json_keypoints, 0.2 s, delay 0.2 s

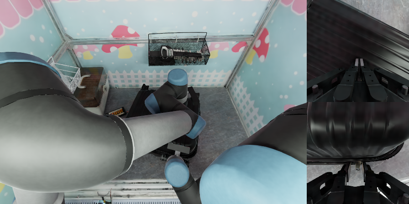R 313 -60 133, 43 -12 -89, -27 -96 0, 24. L 507 -100 232, 4 -17 -98, -98 -18 -1, 1. Camera 82 46 880, 63 -1 -78, -2 -100 -1
{"right": {"points": [261.3, -45.6, 239.8, 319.3, -39.0, 132.7, 307.3, -81.1, 132.6]}, "left": {"points": [502.5, -79.5, 350.5, 496.9, -102.0, 232.3, 517.9, -98.2, 232.5]}}

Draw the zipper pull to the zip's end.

{"right": {"points": [264.2, -46.9, 234.1, 321.7, -40.3, 126.7, 309.7, -82.4, 126.6]}, "left": {"points": [501.5, -78.8, 343.8, 495.6, -100.0, 225.4, 515.4, -96.4, 225.5]}}
